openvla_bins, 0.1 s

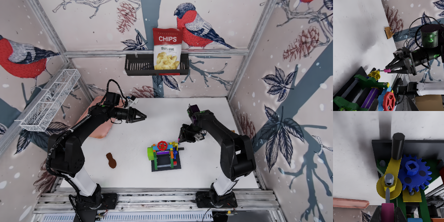R 80 167 842, -50 58 64, 10 77 -63, 13. L -128 37 802, 93 18 32, 36 -31 -88, 31. Camera 881, -1 -64 -77

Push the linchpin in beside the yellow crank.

128 128 128 128 128 128 0 128 128 128 128 128 128 80
